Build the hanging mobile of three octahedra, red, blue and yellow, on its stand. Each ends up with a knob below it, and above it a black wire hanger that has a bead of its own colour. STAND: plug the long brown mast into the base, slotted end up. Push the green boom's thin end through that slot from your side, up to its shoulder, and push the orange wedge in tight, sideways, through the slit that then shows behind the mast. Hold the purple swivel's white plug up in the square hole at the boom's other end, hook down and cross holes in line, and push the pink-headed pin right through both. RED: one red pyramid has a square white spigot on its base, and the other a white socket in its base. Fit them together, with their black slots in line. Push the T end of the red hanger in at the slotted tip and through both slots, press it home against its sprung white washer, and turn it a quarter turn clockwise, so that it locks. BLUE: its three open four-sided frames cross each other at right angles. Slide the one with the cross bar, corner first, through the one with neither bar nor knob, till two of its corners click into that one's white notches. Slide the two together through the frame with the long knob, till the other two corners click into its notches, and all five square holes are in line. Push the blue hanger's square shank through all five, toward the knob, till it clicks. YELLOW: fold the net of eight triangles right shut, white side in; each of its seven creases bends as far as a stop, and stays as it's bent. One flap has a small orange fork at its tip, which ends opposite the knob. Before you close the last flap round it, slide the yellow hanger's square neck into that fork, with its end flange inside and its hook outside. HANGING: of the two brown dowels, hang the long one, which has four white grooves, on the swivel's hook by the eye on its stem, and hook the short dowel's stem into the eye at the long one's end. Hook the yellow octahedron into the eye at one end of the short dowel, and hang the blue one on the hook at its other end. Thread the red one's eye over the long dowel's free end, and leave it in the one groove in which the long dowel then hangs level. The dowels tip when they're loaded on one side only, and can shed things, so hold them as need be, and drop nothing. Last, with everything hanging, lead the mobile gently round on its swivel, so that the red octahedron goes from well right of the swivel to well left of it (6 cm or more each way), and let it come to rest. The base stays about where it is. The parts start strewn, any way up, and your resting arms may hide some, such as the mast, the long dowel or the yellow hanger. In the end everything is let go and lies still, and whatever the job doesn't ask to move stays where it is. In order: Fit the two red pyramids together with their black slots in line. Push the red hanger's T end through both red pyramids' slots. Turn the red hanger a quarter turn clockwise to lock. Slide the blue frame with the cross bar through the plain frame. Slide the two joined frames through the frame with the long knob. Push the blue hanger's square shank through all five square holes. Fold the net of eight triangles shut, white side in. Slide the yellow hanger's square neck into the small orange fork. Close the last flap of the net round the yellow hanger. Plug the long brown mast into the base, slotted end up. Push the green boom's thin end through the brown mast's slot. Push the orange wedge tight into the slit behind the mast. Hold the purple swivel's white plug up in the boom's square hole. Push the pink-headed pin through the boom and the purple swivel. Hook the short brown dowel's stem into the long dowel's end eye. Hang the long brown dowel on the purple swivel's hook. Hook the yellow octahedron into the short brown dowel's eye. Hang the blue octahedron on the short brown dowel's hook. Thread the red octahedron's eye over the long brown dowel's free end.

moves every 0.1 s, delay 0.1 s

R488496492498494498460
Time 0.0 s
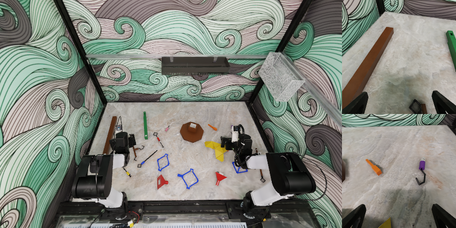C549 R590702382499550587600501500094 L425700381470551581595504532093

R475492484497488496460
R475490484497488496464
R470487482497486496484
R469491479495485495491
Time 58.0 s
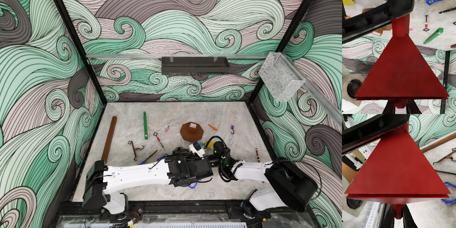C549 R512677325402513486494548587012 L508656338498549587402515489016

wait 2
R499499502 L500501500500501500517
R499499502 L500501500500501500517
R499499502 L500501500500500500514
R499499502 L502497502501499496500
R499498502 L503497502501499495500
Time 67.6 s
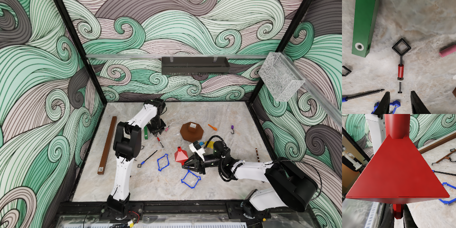C549 R512676326402513487495548587013 L479701385504600496587499549031

hold
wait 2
L502511500500502500500
L503520500
L503524499500503500500
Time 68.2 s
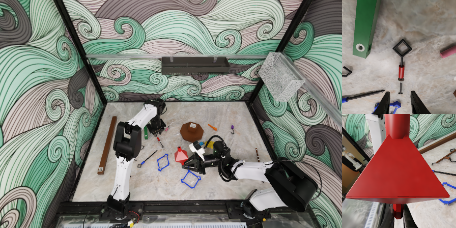C549 R512676326402513487495548587013 L479702385503600496587499549031

L503526498500503501500
L503523499501503500500
L503519501501503500500
L504517500501503500500
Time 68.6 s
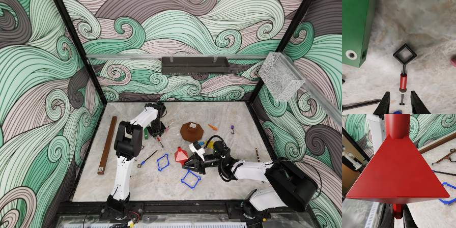C549 R512676326402513487495548587013 L478708385502600495587501549031

L504515500501503500500
L503513498
L503512497
L503513496
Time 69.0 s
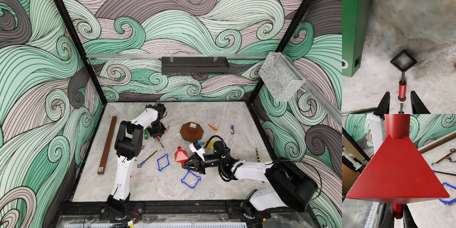C549 R512676326402513487495548587013 L478711385502600496588500548031

L503514496
L503512496
L503509496
L503506496
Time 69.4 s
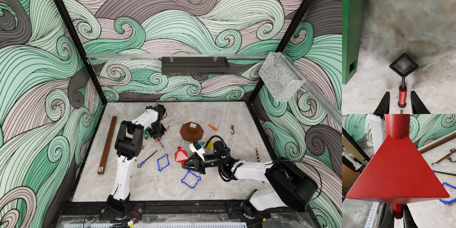C549 R512676326402513487495548587013 L478714385502600496588500548031

L503505495
L503505495
L503505495
L503504496
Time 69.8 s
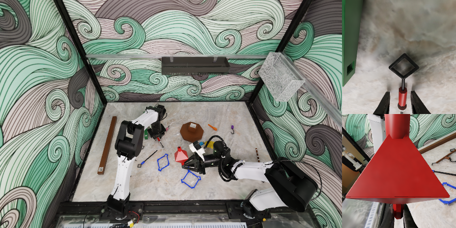C549 R512676326402513487495548587013 L479714385502600496588500548031

L502502498
hold
hold
hold
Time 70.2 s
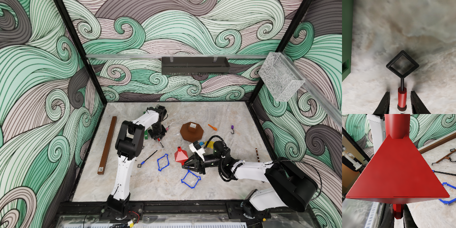C549 R512676326402513487495548587013 L479715384502600496589500546031

L500500500500500500468
L500500500500500500468
L499500499499500500487
L499500499499500500491
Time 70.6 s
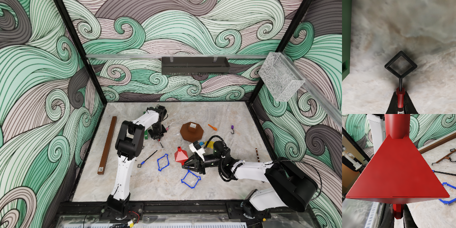C549 R512676326402513487495548587013 L480715385502600496589500546010

L499500499499500500491
L499500499499500500491
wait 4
L500488500
L500475499
L502461498503502498491
L505451497506503495491
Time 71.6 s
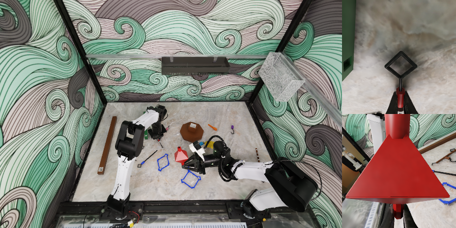C549 R512676326402513487495548587013 L479713384502600495589501545010

L508443493512507490491
L511435491517509485491
L514435488520512482491
L518439492522513480491
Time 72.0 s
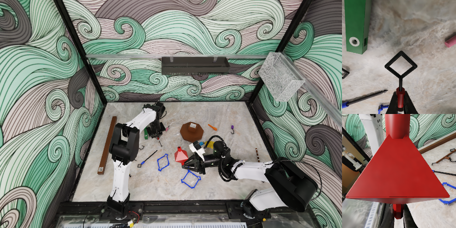C549 R512676326402513487495548587013 L479701380507600501591493540010

L519443495523513480491
L519445496523514480491
L520443497524514479491
L521440497525514478491
